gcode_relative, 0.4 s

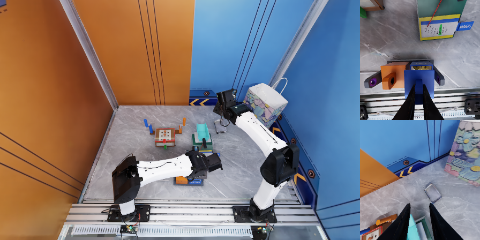R 483 -180 262, 76 -12 -64, -34 -91 -23, 36. L 167 -17 124, 30 -4 -95, -4 -100 2, 12. Camera -124 54 879, 64 1 -76, 1 -100 0

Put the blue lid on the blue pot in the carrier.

T1 G91 G1 X0.0 Y0.0 Z0.0 A0.0 B0.0 C0.0 S35.8
T2 G91 G1 X-0.3 Y0.9 Z0.9 A0.0 B0.1 C-0.2 S0.0
